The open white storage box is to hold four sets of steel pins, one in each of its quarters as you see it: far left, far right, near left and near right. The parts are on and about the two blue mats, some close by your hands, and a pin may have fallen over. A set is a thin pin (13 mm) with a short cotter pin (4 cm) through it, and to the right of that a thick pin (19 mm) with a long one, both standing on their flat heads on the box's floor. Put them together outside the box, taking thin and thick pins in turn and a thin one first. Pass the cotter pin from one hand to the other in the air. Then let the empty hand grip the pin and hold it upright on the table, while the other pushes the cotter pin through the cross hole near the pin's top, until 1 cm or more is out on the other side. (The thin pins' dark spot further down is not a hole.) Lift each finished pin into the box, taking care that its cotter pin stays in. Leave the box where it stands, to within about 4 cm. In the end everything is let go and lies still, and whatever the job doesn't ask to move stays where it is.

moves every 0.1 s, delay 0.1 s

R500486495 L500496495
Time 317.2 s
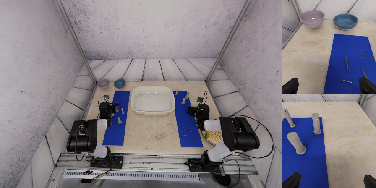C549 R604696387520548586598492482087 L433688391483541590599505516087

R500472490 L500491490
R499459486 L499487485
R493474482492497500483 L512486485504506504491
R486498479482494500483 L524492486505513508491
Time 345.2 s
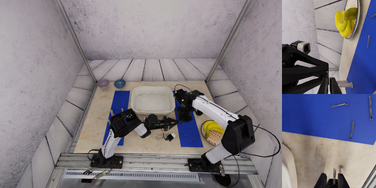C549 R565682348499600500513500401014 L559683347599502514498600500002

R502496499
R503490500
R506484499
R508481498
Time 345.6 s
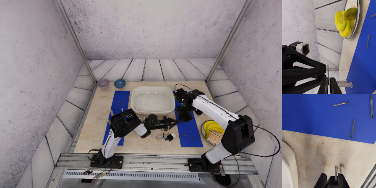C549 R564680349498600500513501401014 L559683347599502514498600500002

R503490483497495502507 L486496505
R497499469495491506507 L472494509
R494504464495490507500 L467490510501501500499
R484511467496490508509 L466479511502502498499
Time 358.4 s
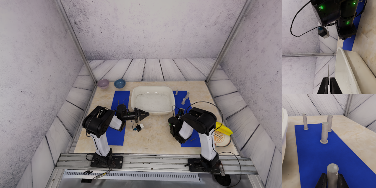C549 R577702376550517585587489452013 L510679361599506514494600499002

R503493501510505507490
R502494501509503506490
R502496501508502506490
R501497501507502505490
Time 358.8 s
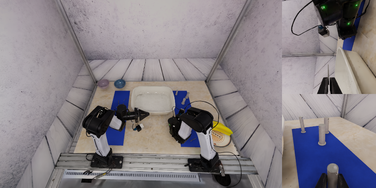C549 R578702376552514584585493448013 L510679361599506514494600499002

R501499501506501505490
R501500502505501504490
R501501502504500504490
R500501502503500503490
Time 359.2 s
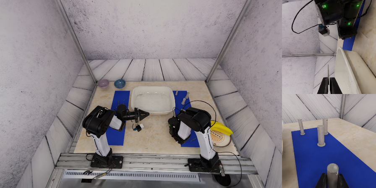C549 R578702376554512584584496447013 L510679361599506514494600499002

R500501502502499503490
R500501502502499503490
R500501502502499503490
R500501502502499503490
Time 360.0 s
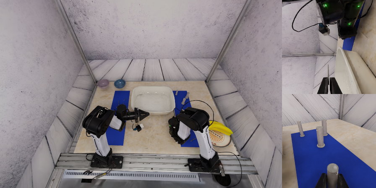C549 R578702376554511583584499446013 L510679361599506514494600499002

hold
hold
hold
hold
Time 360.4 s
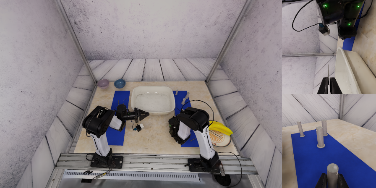C549 R579702376554511583584500446013 L510679361599506514494600499002

hold
R499501500
R499502500
R499502500499499500514
R499502500
R499502500499499500496
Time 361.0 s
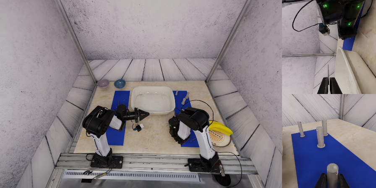C549 R578703376553512584585499447019 L510679361599506514494600499002

R500496498502501501487
R500494498503502502493
R501493498503503502500
R502493498503503502500
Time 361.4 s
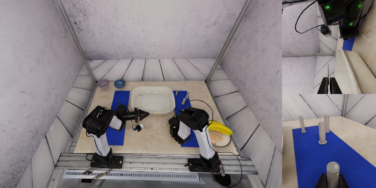C549 R578704377551513585586497449013 L510679361599506514494600499002

R502493499503503501500
R502494499502503500520
R501494499502502500520
R500494500502501501512
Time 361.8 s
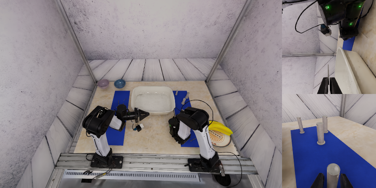C549 R579704376553513584585498447027 L510679361599506514494600499002

R498496501
R498498501
hold
R499493501
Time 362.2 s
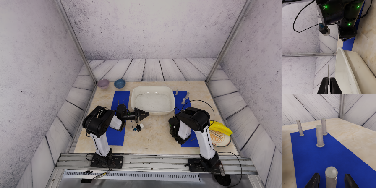C549 R579702376554512583584499446033 L510679361599506514494600499002

R499485501
R499473501
R500467499
R500479498491494498500
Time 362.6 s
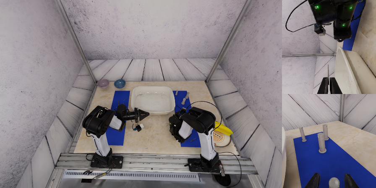C549 R578695377554510584584503446033 L510679361599506514494600499002

R500494498483488497500
R499508498476483497500
R497515499473479497500
R496518498471478498500
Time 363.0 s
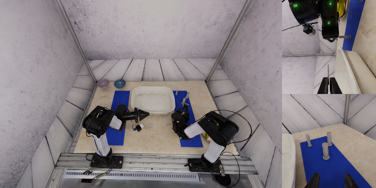C549 R578685377546517587588501453033 L510679361599506514494600499002

R494520497470477498500
R493521496470476498500
R491518498470475498500
R489513499471475499500
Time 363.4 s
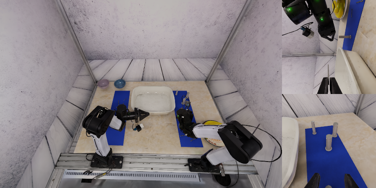C549 R579686377531537588595493470033 L510679361599506514494600499002

R488509498472474500500
R488509496472474500500
R488510494472474501500
R488512493473474501500
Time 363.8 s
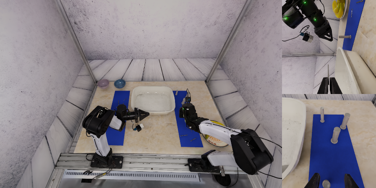C549 R579685377516554583599490487033 L510679361599506514494600499002

R489512492473473502500
R489515491474473503500
R489518492474473503500
R488518491480479503500
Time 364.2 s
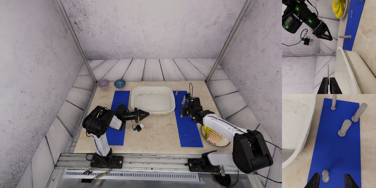C549 R579686378500573568599491510033 L510679361599506514494600499002

R488518491483482503500
R489515492486484503500
R491513496487485503500
R493512498488486503500
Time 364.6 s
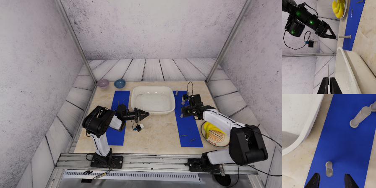C549 R578691376490583554597495525033 L510679361599506514494600499002

R493510498491488503500
R493507498494491503500
R493504499496493503500
R494502501497495503500
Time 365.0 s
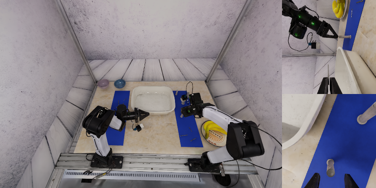C549 R578693375487587547595497532033 L510679361599506514494600499002

R495501502498496503500
R495501502498496503500
R496501501499497503500
R497501501499498502500
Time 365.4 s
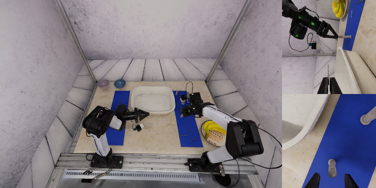C549 R577693375484588545594499535033 L510679361599506514494600499002

hold
hold
hold
hold
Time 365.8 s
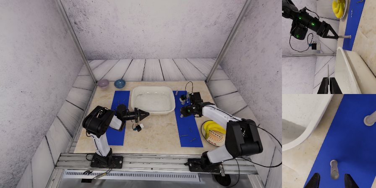C549 R576694375482588544593501536033 L510679361599506514494600499002

hold
R503503499500498500500
R506506498500495500500
R505511498500496500500
R502515497500497500500
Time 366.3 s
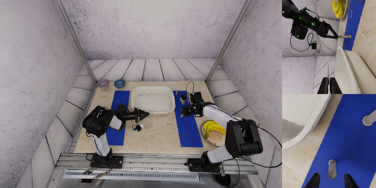C549 R578694375481588544593501538033 L510679361599506514494600499002

R498517497
R498515496
R498514498
R498513498
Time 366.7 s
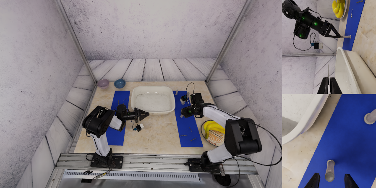C549 R578697375481588544592501539033 L510679361599506514494600499002

R498514497
R498514496
R499512497
R499510497
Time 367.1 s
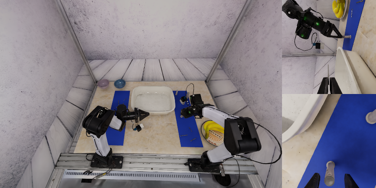C549 R578699375481588544592501539033 L510679361599506514494600499002

R499508497
R498508496
R498508496
R499508495
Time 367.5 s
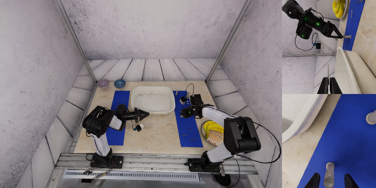C549 R578699376480587545592501539033 L510679361599506514494600499002

R499506496
R499503498
hold
hold
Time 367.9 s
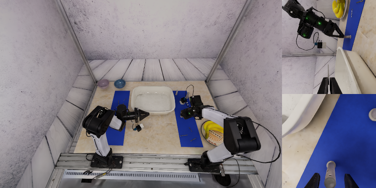C549 R578701375480588544592501539033 L510679361599506514494600499002

hold
hold
R500500499500500500492
R500500499500500500492
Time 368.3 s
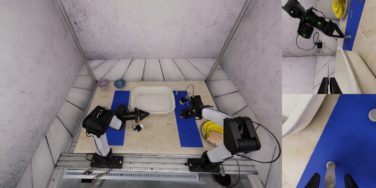C549 R578701375480587544592501539032 L510679361599506514494600499002

R500500499500500500484
R500499500500500500484
R500499500500500500487
R500499501500500500490
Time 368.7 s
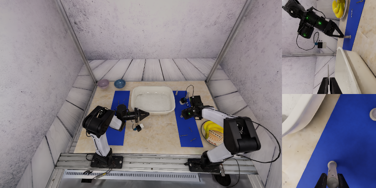C549 R578701374480588544592501539013 L510679361599506514494600499002

R500499501500500500494
R500499500500500500495
R500494501500500500495 L514505495500503500499
R500490501 L528510491500505500499
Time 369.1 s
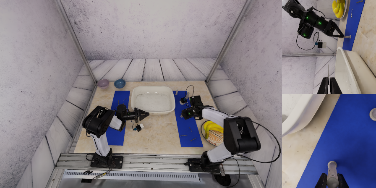C549 R578701374480588544592501539013 L510679361599506514494600499002

R500485501 L539514489500507499499
R501484501 L531508494502505499499
R499483495501494500490 L530505497502504498499
R497482489503489500490 L532503496503504497499
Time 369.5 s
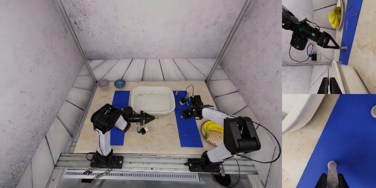C549 R578701373480589541592502540013 L520685356600507504493600497002

R495481484504485501490 L540508494502506497499
R495485486503487501490 L531507494501504498499
R496491481501486501490 L530506495501503498499
R495494478500484500490 L532506495501503498499
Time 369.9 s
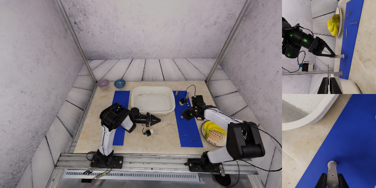C549 R576697370475588541586501550013 L531688353600506496494600499002

R495493474500482500490 L539510494501504498499
R496491479501485501490 L531509493500504498499
R495491480501485501490 L530511493
R495492478500484501490 L531512492500501498499
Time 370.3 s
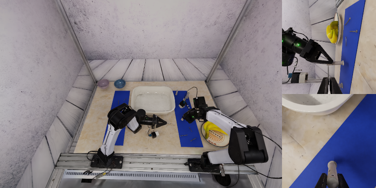C549 R576696364470588537578500562013 L541692350599505489495600500002

R494493474500482501490 L536516492
R495494478500485501490 L530512492
R494494474500482502490 L517505498
R493493470499477502490 L506498504500497499499
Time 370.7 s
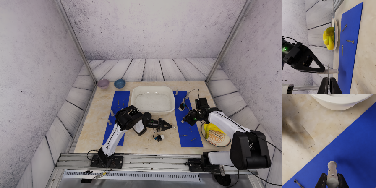C549 R575694359465588533568500573013 L551698345599505485495600500002

R492494466499473502490 L503495507501497498499
R491494464499470502490 L502496506
R491496467499469502490 L502496506
R492497470499469502490 L502497505
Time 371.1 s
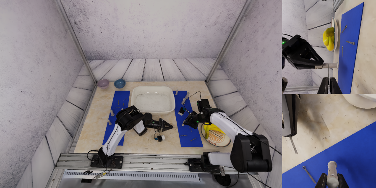C549 R574694351459588523549500587013 L551698345599505486495600500002

R493500476500469503490 L501497504
R494503482499468503490 L501499503
R495506489500477503490 L505501501
R495506493500485503490 L509502500
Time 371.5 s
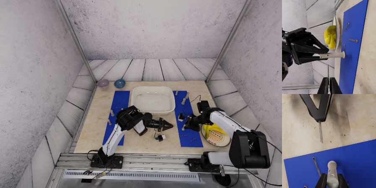C549 R573697345454588510523501597013 L552697346599504487497600501002

R495502495501492504490 L508503499
R496503495500496504490 L508504497
R496506495499498504490 L509505494
R496505495498499503490 L508505494
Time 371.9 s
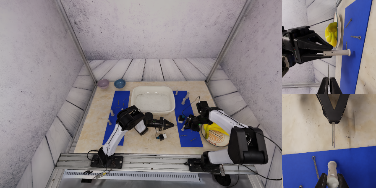C549 R572698344453588508514499599013 L554696348599502489498600502002

R496504495498500503490 L507505495
R496504496498500503490 L507505495498501502499
R497504495497500503490 L506506496498501502499
R497504495497500503490 L504506495498501502499
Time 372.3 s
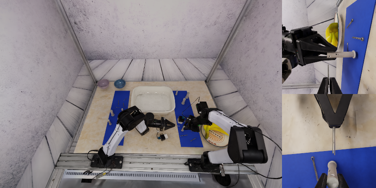C549 R572700344453588508513498599013 L556696348599502489498600502002

R496505495497500503490 L502507495498501503499
R496505494497500502490 L502506495498501503499
R496504494497500501490 L502506495498502503499
R496502495497500499490 L502505495499502502499
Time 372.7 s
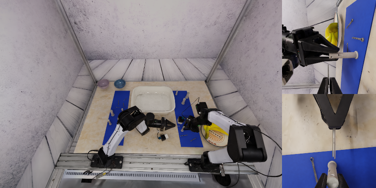C549 R572701344453588508513499599013 L556697347599502489498600501002

R496502495497500499490 L501504495
R497502495 L501502496
R497502495497500500490 L500501497
R497502495497500500490
